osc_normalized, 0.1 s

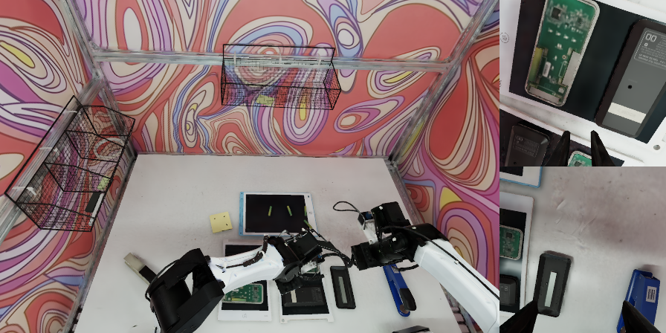R 238 -265 116, 23 4 -97, 17 -99 0, 80. L 209 -24 61, 19 -15 -97, -94 -33 -13, 18. Camera -87 114 894, 66 -4 -75, -3 -100 3

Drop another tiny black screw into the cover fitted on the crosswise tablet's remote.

[0.000, 0.000, 0.000, 0.000, 0.000, 0.000, -0.76, 0.116, 0.116, 0.013, -0.075, -0.072, 0.136, 0.60]
